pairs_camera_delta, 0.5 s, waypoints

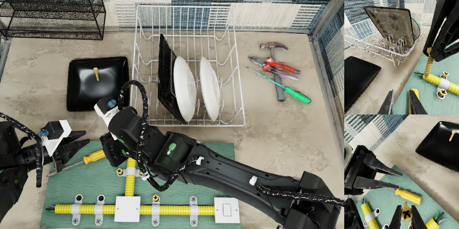R -160 59 725, -69 -7 72, 66 -47 58, 14. L -232 62 765, 81 -32 50, 51 79 -32, 21. Camera 881, 2 -42 -91

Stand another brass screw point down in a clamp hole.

R: position x=-31 y=+147 z=+20 rotation rx=+4.0 ry=+17.1 rz=-9.1 grip=-14 | L: position x=-25 y=-101 z=+102 rotation rx=-23.1 ry=-20.2 rz=-31.4 grip=+1
